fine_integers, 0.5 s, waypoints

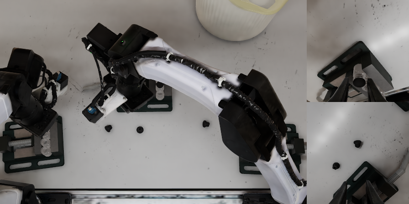R 238 78 83, -16 18 -97, 75 66 0, 28. L 196 279 67, 1 2 -100, -54 -84 -2, 28. Camera -34 3 878, 33 1 -94, 0 -100 -1
23837,7777,8338,-11985,-26648,-1436,2798,19614,27857,6730,-29920,8728,-39,2784

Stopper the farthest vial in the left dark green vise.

23038,8778,6938,-12035,-26682,-1481,2829,19414,27857,10730,-30080,8796,172,2842
